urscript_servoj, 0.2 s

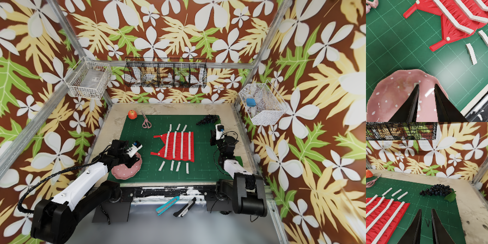R joints -7 66 15 39 -21 -5, 344 -283 156, 95 24 -21, 24 -97 0, 20. L joints -14 53 26 -36 14 22, 199 212 70, 37 -34 -86, -65 -76 3, 26. Camera -119 -60 880, 60 -3 -80, -2 -100 2
servoj([-0.1296, 1.1555, 0.2553, 0.6867, -0.3644, -0.0788]) # right
rq_move(202) # right
servoj([-0.2390, 0.9191, 0.4601, -0.6233, 0.2517, 0.3804]) # left
rq_move(185) # left

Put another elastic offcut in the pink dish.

rq_move(203) # right
servoj([-0.3690, 1.0289, 0.5542, -0.5203, 0.1194, 0.1918]) # left
rq_move(157) # left
